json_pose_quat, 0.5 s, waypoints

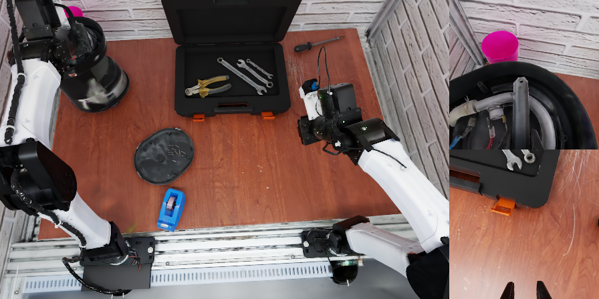R 306 -217 165, 53 16 -83, 28 -96 -1, 18. L 535 390 261, 77 17 -61, 22 -98 0, 14. Camera -21 19 856, 35 -2 -94, -4 -100 1
{"right": {"position": [0.306, -0.217, 0.165], "rotation": [0.044, -0.948, -0.135, -0.286], "gripper": 0.018}, "left": {"position": [0.535, 0.390, 0.261], "rotation": [0.048, -0.893, -0.097, -0.437], "gripper": 0.014}}

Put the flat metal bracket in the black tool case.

{"right": {"gripper": 0.019}, "left": {"position": [0.519, 0.350, 0.305], "rotation": [0.041, -0.907, -0.071, -0.413], "gripper": 0.008}}
